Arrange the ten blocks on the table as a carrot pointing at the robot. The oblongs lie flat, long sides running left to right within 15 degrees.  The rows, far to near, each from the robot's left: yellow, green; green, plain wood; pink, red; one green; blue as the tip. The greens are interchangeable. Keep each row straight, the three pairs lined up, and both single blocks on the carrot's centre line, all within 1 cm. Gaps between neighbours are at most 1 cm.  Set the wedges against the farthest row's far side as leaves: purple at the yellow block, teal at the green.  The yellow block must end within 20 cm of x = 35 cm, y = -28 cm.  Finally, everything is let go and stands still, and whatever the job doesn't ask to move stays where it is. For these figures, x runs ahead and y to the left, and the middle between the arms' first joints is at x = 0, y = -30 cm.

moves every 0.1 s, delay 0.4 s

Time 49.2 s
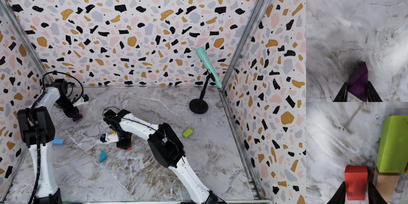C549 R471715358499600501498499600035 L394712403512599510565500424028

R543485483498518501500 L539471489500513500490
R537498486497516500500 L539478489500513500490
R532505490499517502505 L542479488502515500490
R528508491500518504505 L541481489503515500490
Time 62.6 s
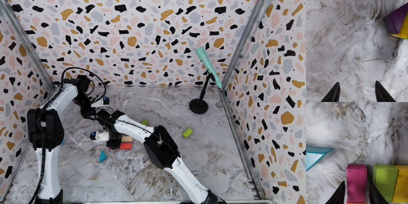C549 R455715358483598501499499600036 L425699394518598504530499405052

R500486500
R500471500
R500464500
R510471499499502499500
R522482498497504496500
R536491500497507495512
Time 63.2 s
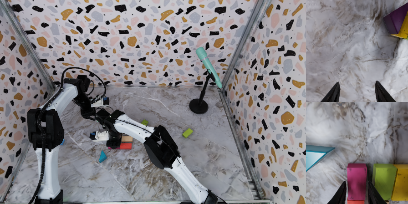C549 R455712358482598501499499600034 L425699394518598504530499405052

R546497504497510495512
R548502507498511495507
R544503511500512497513
R541504512501512498513
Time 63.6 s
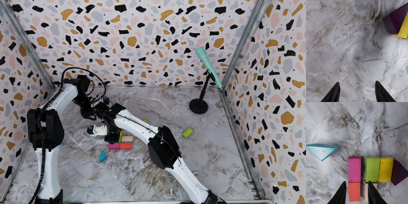C549 R456701358480598503500497600036 L425699394518598504530499405052

R541506511500512498508
R541506512500513498513
R542506512500513498513
R542507510500513497507
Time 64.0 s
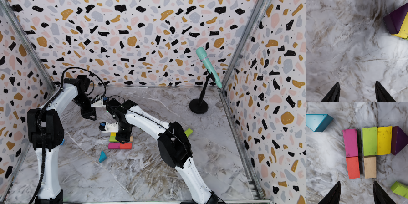C549 R473699360486599502511500599057 L425699394518598504530499405052

R542506509500512497513 L515500499500496500500
R542506509500512497513 L530500499500491498500
R543506509499512497507 L542501498501487498500
R530507506499509498500 L535501498501489498500
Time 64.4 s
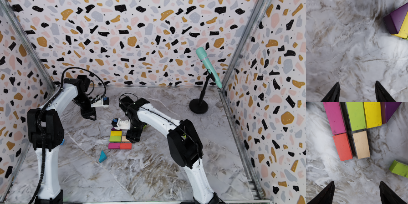C549 R485699363488599503521500598070 L425699394518598504530499405052

R530507505499509498500 L534500497501487498500
R533508504499510498500 L533496500502484497500
R541508504498511497500 L538495501503482497500
R532507504499509497500 L530495500503486497500
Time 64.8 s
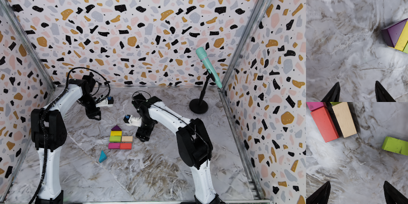C549 R498699366490599504532499595083 L433700394518598505535498407052

R533507506499509497500 L534494500504486497500
R534508504498509497500 L534495500504484498500
R540509503497510497500 L539494502505482497500
R532508502498508498500 L529493502505485498500
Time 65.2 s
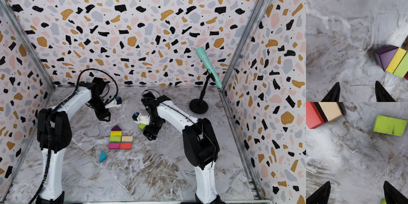C549 R508699368492600505540499591083 L444702393520598506546497411052

R533507502498508497500 L530495502505485498500
R534507501497508497500 L531497503504483499500
R540508502497509497500 L536498504505481499500
R532508500497507497500 L528498504505485499500
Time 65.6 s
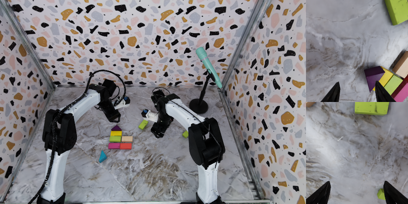C549 R518699371493600505549499587083 L456702393521597510556496417052

R534508500497507497500 L532501506505485499500
R534508500496507497500 L533503509505484499500
R540508500496508497500 L538506510506482499500
R532508498496506498500 L528504509505485499500
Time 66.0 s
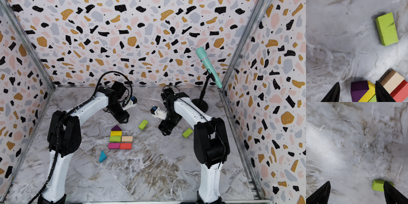C549 R528698374495600506558498582083 L467702391521597514566497425052

R531510498496506498500 L530504507505485499500
R530513498495506498500 L531503509506484499500
R531515498495506498500 L534504510507483499500
R527516497495505498500 L528504508506485499500
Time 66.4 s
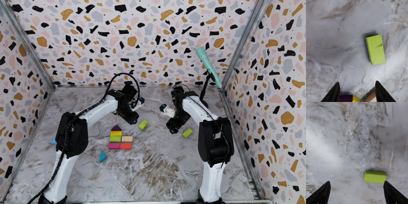C549 R539698376497600506565497576083 L478704391520596518574497433052

R522522497495504498500 L517508506505489499500
R516527496494503498500 L505510508504492500500
R513531496494502498500 L499511510504494500500
R511533495494502498500 L496514509504495501500
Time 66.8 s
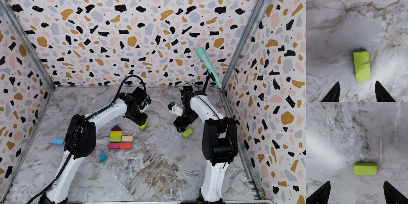C549 R548698378498600506570497571083 L489706391519596522581498441052

R508531494494501499500 L495517507503496502500
R506526493494501499500 L494518506503496502500
R503522494494500499500 L495516507503497502500
R503521493494500499500 L495515507503497502500
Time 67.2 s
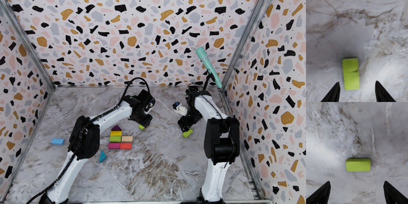C549 R553700379499600506573496568083 L494708391520595525583497445052

R503521492494500499500 L495513507503497502500
R503521493494500499500 L495512506503497502500
R502519493494500499500 L495513505502497502500
R502512495496500499500 L495511505502497502500
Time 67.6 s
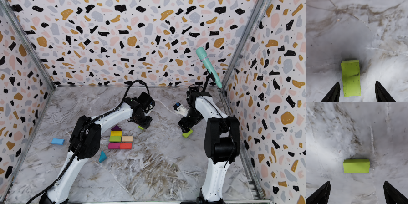C549 R554702379499600506573496568083 L493712391519595525584497445052

R501504498 L494510505502497502500
L494508504502497502500
L494507504502497502500
L494506504502497502500
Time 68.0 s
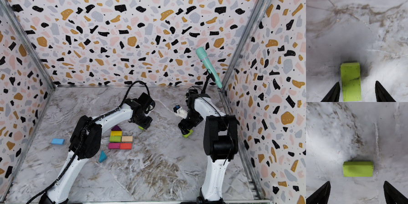C549 R554707378500600501573500568083 L494714391519595526584497446052

L494506504502497502500
L495505504502498501500
L496502504
L498500503
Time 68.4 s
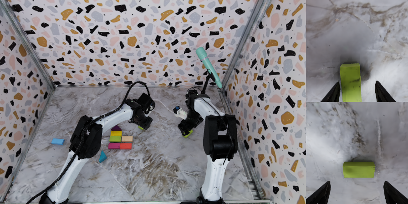C549 R554707377500600501573499568083 L494714391519595526584498446052

L499497503
L500497502
L500497500
L500497500
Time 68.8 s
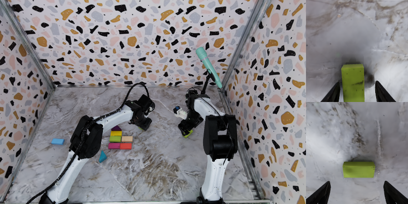C549 R554707377500600501573499568083 L492716392517595527585499447052

L500497500
L500498499
L500498499
L500498499
L500497500
L501497500
L501497500
L501497500
L501497500
L501497500
L501497500
L501497500
L500497500500500500468
L500497500500500500468
L500497500500500500482
L500498500500500500493
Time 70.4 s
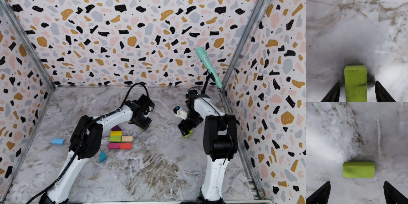C549 R554707377500600500573499568083 L492716392517595528585500448052

L501498501501500500493
L501498501501500500493
L501484501
L501470501
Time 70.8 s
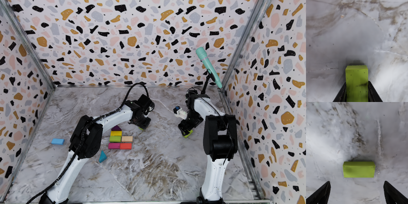C549 R554707377500600500573499568083 L492716392517595527585500448028

L498464499501505500490
L494466496501510500490
L488475491500518501490
L484481489500523501490
L482490486499527501490
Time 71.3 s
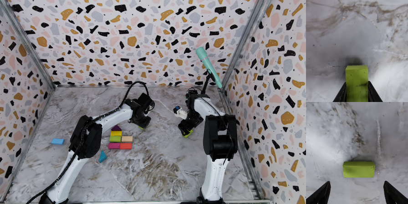C549 R554707377500600501573499568083 L492713393517595527585500447028

L483497484499529501490
L485500484499530501490
L487500484499531500504
L488499484500532500490
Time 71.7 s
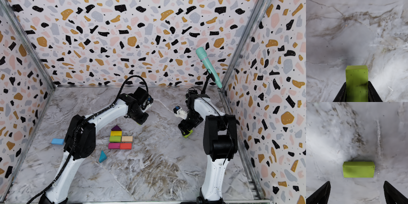C549 R554707377500600501573499568083 L489704392521594526577501436028

L488499484500532499493
L487500482500532499493
L487502482500532499493
L486505481500532499490
